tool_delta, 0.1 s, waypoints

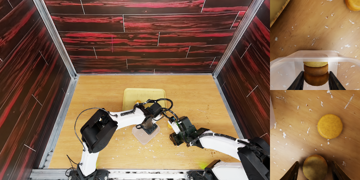R 228 868 338, -22 90 38, 87 0 49, 57. L 74 846 375, 17 97 15, 67 -1 -74, 41. Camera 885, -1 78 62, 100 1 0

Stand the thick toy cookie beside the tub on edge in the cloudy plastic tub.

R499500501500499500501 L499500504500500502493
